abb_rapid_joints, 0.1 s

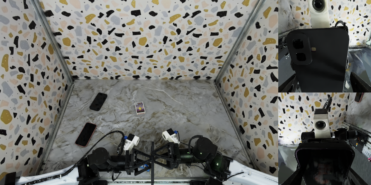R joints 59 41 22 16 -32 90, 69 -13 257, -1 100 -6, -2 -6 -100, 74. L joints -67 38 15 27 22 -91, 46 13 261, 0 -100 6, -1 6 100, 85. Camera -138 62 889, 65 -1 -76, 0 -100 1
T_ROB_R: MoveAbsJ [59.3,41.3,21.6,15.6,-32.2,89.9], vmax, fine, tool0;
T_ROB_R: g_MoveTo 73.6;
T_ROB_L: MoveAbsJ [-67.4,38.4,14.9,26.9,22.0,-91.5], vmax, fine, tool0;
T_ROB_L: g_MoveTo 85.4;

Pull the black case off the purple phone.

T_ROB_R: MoveAbsJ [59.3,41.2,21.2,16.4,-32.1,89.8], vmax, fine, tool0;
T_ROB_R: g_MoveTo 49.9;
T_ROB_L: MoveAbsJ [-67.4,38.4,14.5,26.6,21.9,-91.5], vmax, fine, tool0;
T_ROB_L: g_MoveTo 85.5;
